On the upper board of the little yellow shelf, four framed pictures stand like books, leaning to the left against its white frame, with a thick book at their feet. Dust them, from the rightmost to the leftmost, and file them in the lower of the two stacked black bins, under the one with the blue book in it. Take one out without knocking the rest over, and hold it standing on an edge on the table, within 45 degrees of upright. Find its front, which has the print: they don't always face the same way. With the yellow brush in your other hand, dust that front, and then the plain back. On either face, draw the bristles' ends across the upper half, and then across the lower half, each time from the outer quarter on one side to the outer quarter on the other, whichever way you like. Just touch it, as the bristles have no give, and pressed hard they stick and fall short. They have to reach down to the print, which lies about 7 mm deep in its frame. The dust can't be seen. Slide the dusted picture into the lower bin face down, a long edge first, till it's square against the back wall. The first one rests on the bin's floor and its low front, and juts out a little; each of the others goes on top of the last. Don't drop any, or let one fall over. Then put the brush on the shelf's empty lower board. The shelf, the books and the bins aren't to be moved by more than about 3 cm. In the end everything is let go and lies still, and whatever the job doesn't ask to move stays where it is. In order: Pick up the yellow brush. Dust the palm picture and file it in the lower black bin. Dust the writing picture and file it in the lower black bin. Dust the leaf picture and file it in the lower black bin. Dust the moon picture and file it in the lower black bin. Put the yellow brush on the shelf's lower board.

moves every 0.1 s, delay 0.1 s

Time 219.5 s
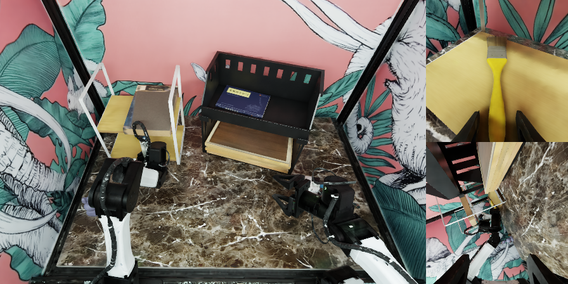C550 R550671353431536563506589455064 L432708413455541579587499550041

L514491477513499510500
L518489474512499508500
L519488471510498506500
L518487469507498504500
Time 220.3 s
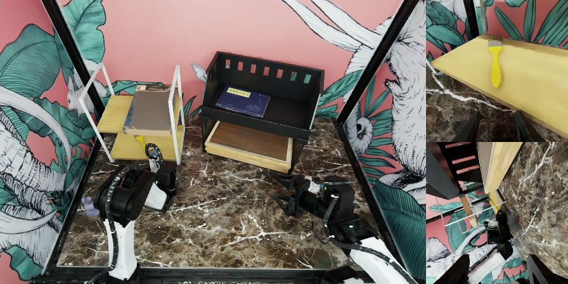C550 R550671353431536563506589455064 L441707398453530583588504548041

L509483485506497500500
L506485487505497500500
L503488488504497500500
L503489488502497500500
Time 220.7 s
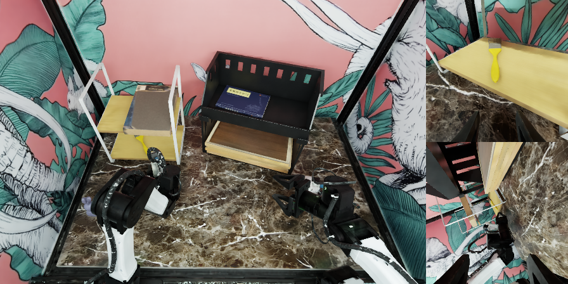C550 R550671353431536563506589455064 L445704394453527584588502548041

L503490489502497500500
L503491489
L503493488
L502495489500498501500
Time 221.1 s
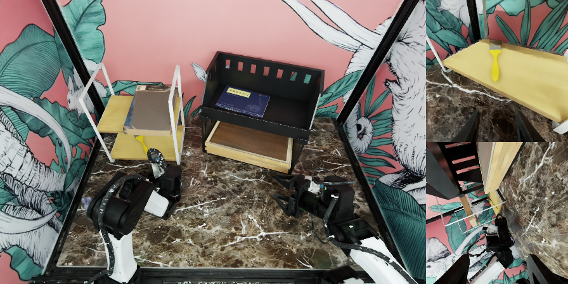C550 R550671353431536563506589455064 L446702391453527584587501548041

L501495492
L499495495
L499496496
L499497496
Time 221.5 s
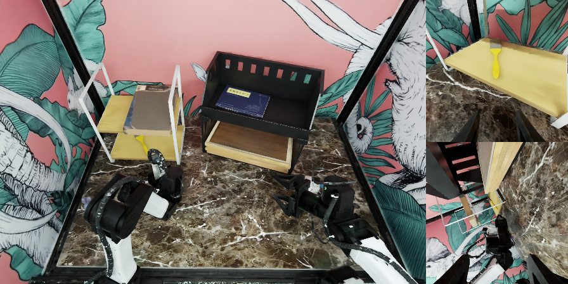C550 R550671353431536563506589455064 L446702390453528584587502548041

L499496496502498501500
L499496497
L500495499
L500495501
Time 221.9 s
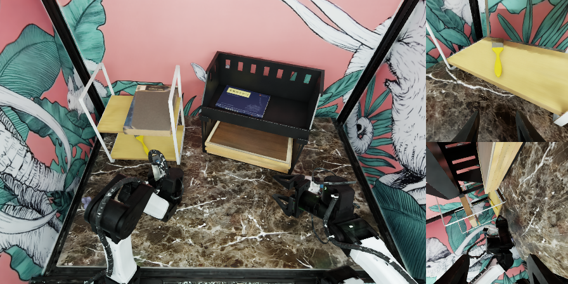C550 R550671353431536563506589455064 L446702389452528583587503550041

L501496501
L501496501
L501498501
hold
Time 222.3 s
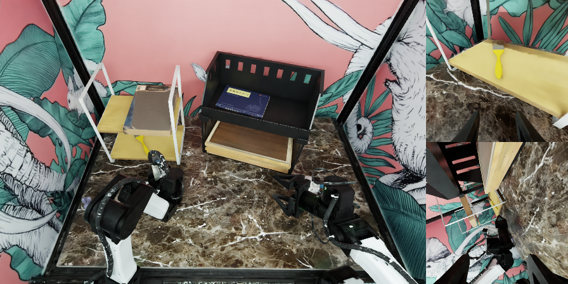C550 R550671353432536563506589455064 L446701389451527583586502550041

hold
hold
hold
hold
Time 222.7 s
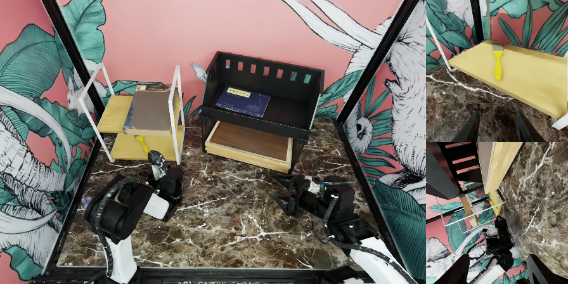C550 R550671353432536563506589455064 L446701389451526583586501550041

hold
hold
hold
hold
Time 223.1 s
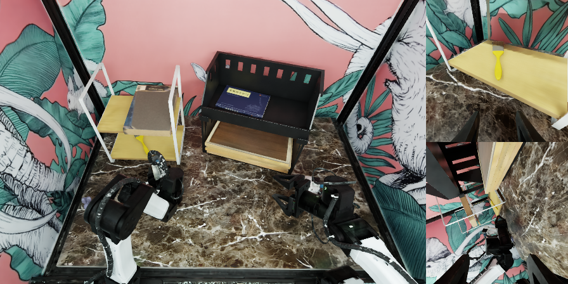C550 R550671353432536563506589455064 L446701389451526583586501550041

hold
hold
hold
hold
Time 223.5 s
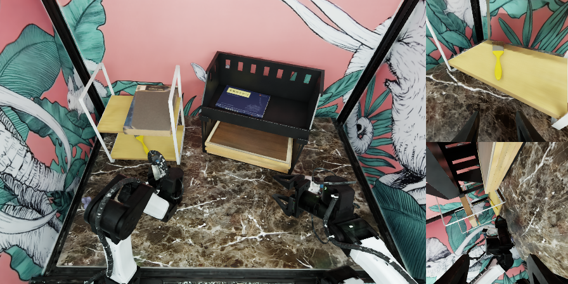C550 R550671353432536563506589455064 L446701389451526583586501550041

hold
hold
hold
hold
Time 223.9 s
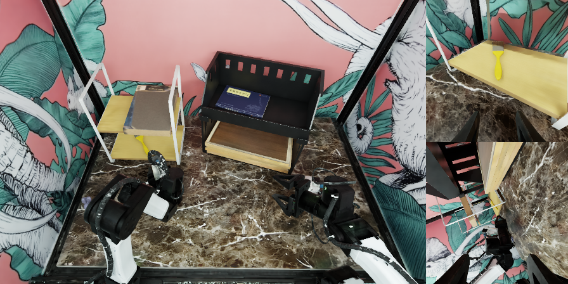C550 R550671353432536563506589455064 L446701389451526583586501550041

done
